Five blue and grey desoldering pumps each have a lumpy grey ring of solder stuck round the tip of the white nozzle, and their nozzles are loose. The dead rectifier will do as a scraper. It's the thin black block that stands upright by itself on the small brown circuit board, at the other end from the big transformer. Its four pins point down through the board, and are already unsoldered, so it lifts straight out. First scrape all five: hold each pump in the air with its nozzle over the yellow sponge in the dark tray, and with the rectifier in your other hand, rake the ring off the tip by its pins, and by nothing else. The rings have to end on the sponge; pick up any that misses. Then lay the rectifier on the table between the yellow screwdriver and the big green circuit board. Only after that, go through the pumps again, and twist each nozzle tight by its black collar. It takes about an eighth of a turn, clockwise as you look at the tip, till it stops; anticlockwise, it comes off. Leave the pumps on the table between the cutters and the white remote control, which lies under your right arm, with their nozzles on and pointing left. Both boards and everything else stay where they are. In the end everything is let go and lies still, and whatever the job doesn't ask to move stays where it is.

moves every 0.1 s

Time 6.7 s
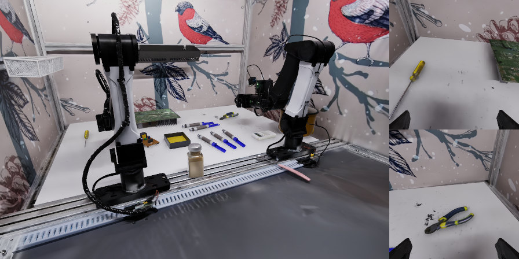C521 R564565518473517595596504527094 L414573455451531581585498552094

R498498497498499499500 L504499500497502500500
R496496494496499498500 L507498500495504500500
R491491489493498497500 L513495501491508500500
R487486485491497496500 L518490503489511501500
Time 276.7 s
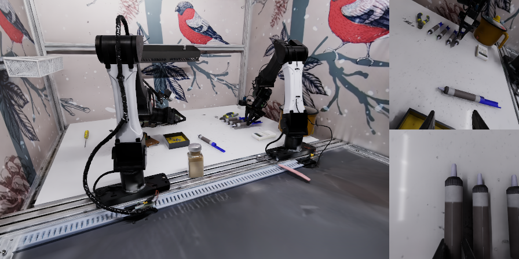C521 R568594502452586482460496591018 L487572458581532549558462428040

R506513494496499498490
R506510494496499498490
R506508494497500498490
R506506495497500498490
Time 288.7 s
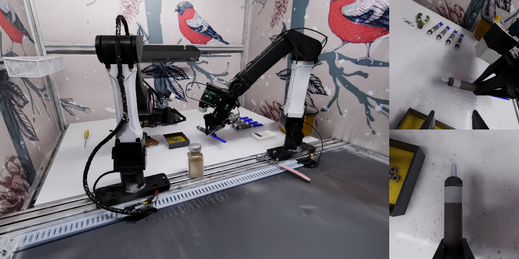C521 R514587456463584540577503564018 L487572458581532549558462428040

R491486507501475506490
R490490505501472506490
R488490504501470508490
R484486504501469510490
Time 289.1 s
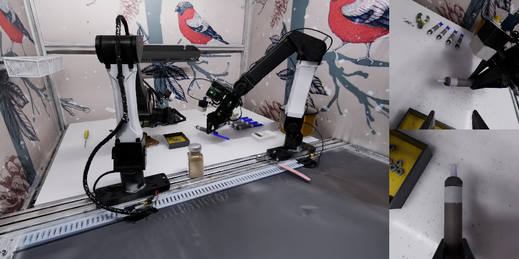C521 R515587459456584531562504579018 L487572458581532549558462428040

R482483504501468512490
R481482503502467512490
R481482503502466513490
R482483502502466513490
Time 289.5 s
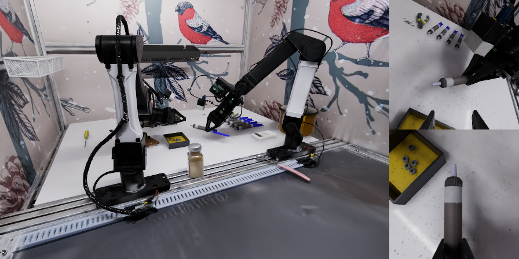C521 R513586463445581519540506592018 L487572458581532549558462428040

R484484501502466512490
R484486500502466512490
R484487500502466511490
R482484502502466513490
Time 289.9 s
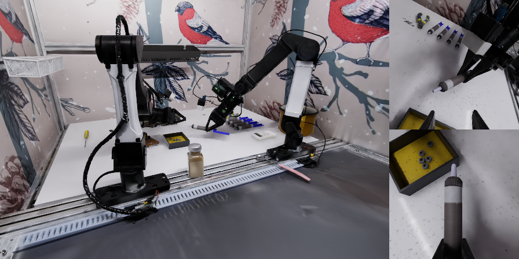C521 R512587466438579503514507599018 L487572458581532549558462428040

R481480503502466514490
R483480502502466513490
R486483500501466512490
R489484499501466512490
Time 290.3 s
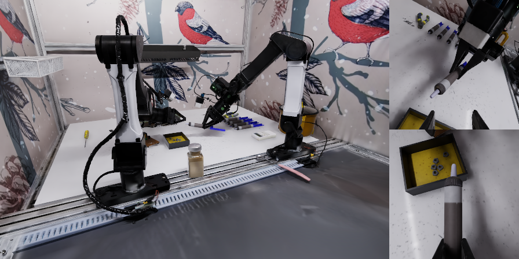C521 R509585469434574488487505599018 L487572458581532549558462428040

R491485498500467511490
R491485496499468511490
R491484495499469511490
R489484491498475510490
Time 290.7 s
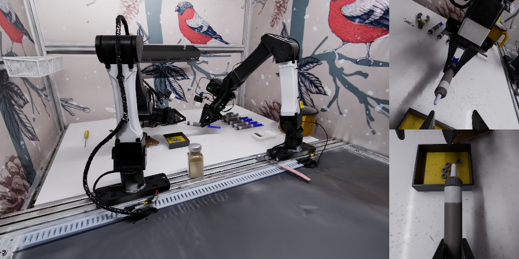C521 R506584472436572472461501592018 L487572458581532549558462428040

R489484487497481508490
R490484486496486507490
R490484488496490506490
R489485487495492506490
